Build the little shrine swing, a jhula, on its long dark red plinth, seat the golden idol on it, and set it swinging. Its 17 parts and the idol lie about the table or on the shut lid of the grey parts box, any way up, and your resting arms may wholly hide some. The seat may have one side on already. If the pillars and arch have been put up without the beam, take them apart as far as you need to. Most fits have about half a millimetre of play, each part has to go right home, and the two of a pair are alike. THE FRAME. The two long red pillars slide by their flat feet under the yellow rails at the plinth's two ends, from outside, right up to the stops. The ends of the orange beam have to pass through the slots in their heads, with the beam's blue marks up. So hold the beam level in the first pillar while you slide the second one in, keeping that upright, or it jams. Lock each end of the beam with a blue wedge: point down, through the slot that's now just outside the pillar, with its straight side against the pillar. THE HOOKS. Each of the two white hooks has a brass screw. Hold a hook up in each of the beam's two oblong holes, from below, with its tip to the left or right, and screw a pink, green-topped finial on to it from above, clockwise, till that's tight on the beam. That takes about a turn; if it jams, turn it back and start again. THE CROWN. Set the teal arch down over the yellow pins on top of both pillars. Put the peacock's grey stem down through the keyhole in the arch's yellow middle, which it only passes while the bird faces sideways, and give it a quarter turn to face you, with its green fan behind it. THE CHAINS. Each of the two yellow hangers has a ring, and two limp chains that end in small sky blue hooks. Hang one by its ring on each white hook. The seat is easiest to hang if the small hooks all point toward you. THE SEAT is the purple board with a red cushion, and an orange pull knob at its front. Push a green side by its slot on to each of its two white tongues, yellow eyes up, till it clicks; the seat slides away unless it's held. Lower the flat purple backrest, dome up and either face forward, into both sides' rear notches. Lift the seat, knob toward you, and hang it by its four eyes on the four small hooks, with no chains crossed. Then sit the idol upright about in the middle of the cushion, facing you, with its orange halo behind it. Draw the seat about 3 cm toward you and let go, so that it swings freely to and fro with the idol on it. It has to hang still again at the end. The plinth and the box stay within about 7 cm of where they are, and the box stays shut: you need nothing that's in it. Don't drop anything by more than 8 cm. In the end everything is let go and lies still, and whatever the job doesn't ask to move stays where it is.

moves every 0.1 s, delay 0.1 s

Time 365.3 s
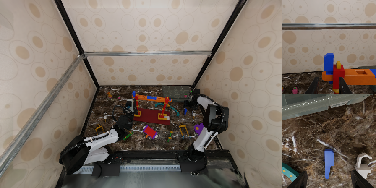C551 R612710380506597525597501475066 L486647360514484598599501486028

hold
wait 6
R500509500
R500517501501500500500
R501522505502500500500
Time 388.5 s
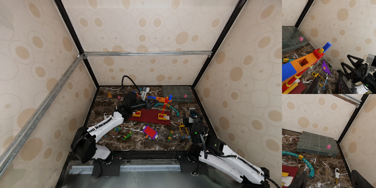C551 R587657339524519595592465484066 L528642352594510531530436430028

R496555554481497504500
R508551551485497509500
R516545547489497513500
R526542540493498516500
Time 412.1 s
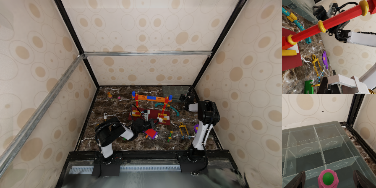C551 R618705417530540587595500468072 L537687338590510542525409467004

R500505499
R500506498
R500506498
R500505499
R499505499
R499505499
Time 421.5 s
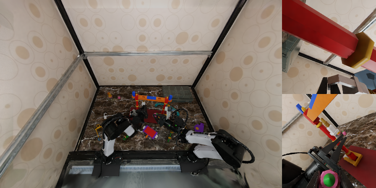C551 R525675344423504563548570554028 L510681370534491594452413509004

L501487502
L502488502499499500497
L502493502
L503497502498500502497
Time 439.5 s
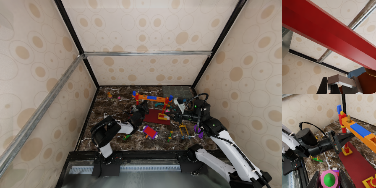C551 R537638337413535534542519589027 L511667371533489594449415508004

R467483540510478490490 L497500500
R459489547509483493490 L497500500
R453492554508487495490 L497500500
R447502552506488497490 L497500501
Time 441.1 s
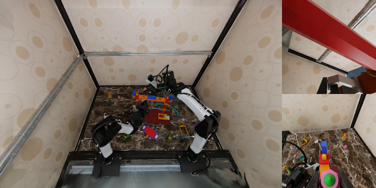C551 R506638372410539518519499598027 L511667371533489594448415508004

R497513497496499499490
R497509498497499500490
R498505499
R499502500
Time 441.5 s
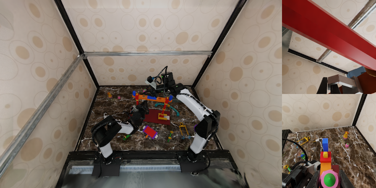C551 R505641372410540516518501598027 L511667371533489594448415508004

hold
hold
hold
hold
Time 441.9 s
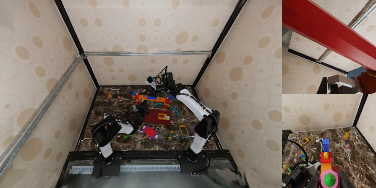C551 R505641372409539516517501598027 L511667371533489594448415508004

hold
hold
hold
R500499500
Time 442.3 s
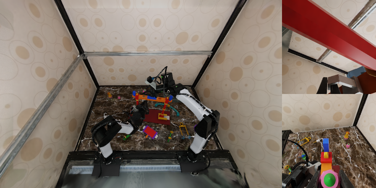C551 R505641372409539516518502598027 L511667371533489594448415508004

R500498500
R499496498501500501490
R498494496
R498495495
R498496495501499501490
R498499495
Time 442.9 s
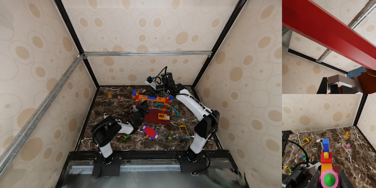C551 R504642371409539515518503598027 L511667371533489594448415508004

R499499496
R500498496
R500495495
R501495495
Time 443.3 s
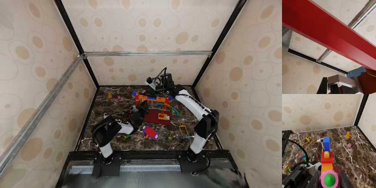C551 R504643372409538515517503599027 L511667371533489594448415508004

R501495495
R502495495
R502496495
R502496495
R502496496
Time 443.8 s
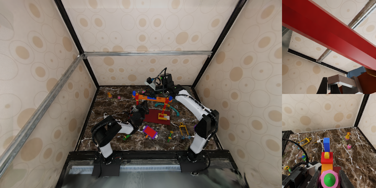C551 R504643371409538514516503599027 L511667371533489594448415508004

R502495497
R503493499
R502494499
R501495500
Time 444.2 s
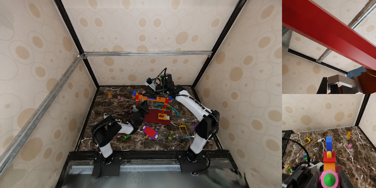C551 R504642370409538515517502599027 L511667371533489594448415508004

R501498501
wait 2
R499500502
R499501502501500501490
R499503502
R498505502501500502490
R498507502
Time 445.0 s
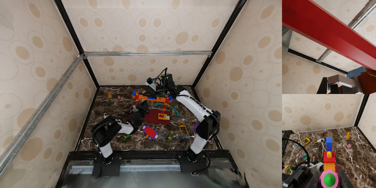C551 R504644370409539515517502599027 L511667371533489594448415508004

R498506502502500503490
R499504502502500503490
R500505501
R500507501
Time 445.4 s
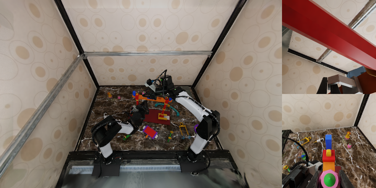C551 R504645370408537516517501599027 L511667371533489594448415508004

R500509500
R500511500
R500500500500500500490
R500500500
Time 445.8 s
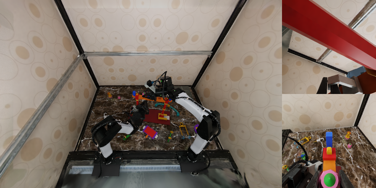C551 R504648370408537515517501599027 L511667371533489594448415508004

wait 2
L501502500498500502497
L501504501496500504497
L501502501496500505497
L501501502495500505497
L501499501495500505497
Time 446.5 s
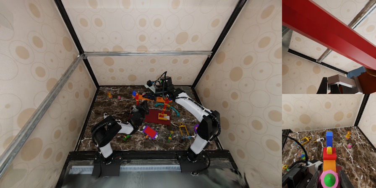C551 R504648370408537516517501599027 L511667371533490594448415509004

L501497502497500503497
L502498502497500503497
L502497502498500502497
L502497501498500502497
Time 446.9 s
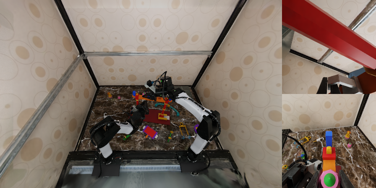C551 R504647370409537516517501598027 L511667371533491594449414510004

L502497502498500502497
L502497502498500502497
L502497502498500502497
L502497502
L502497502
L503497501
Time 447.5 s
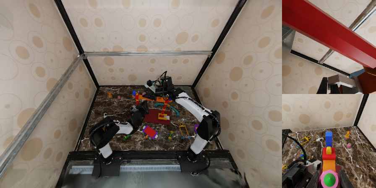C551 R504647370409537516518501598027 L511667371532493594450414511004

L503497501
R499500498 L502498501
R498500498 L502497500
R499499501500502501505 L502497500
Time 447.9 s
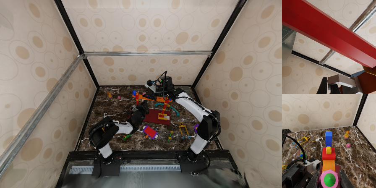C551 R504647371409537517518500598027 L511667371532494595451414511004

R499498505501505500500 L502497500
R500498508501512501500 L502497500
R501498510502519501500 L501498500
R503499510503525501500 L501498499
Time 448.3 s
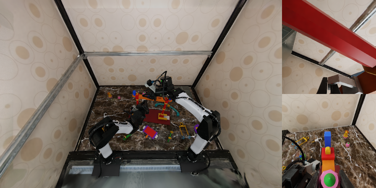C551 R504648371411538524527501596028 L511667372531495595451414511004

R504499511502528501500 L502498499
R506501511501530501500 L502498499
R507502511500531501500 L502498499
R508504510500532501500 L502498499
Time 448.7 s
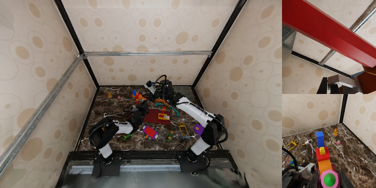C551 R504648372419538546549499587028 L511667372532495595451414511004

R509505510500532501500 L501498499
R510506509500532501500 L501498499
R510507508499532501500 L501498499
R511508508499532501500 L501498499
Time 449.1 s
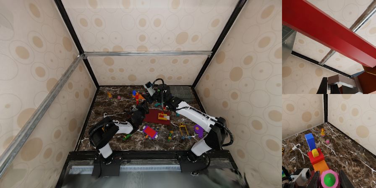C551 R505648373434538565570499571028 L511667372532495595451414511004

R512509507499532501500 L501498499
R513510506499532501500 L501498499
R513511505499532501500 L501498499
R512512505499532500500 L500498499
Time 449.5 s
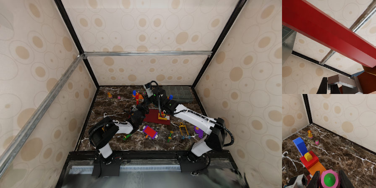C551 R506648373451537579585500553028 L511667372533495594451413512004

R512513504498532499500
R513513503498532498500 L500498500
R513514502498532497500 L500498500
R514513500498531496500 L500498500
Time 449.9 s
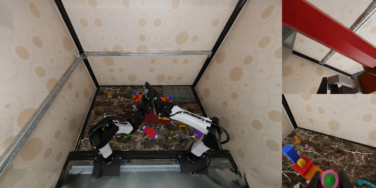C551 R506648373472537589596501530028 L511667372533495594451413512004

R513513499498531495500
R511509498498528496500 L500498500
R509505498499527496500 L500498500
R505502499500520499500 L500498500
